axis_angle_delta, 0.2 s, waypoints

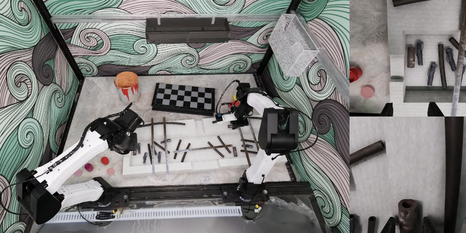R 319 -304 69, 1 8 -100, 100 5 1, 28. L 183 198 156, 28 1 -96, 5 -100 0, 36. Camera -180 21 918, 55 -3 -83, -4 -100 1

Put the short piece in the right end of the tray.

right position: -0.1 0.0 -0.3; rotation: 0.05 1.00 0.00 0.3; gripper: 2.9
left position: 0.0 0.0 0.0; rotation: -0.54 0.71 -0.46 0.1; gripper: 3.6
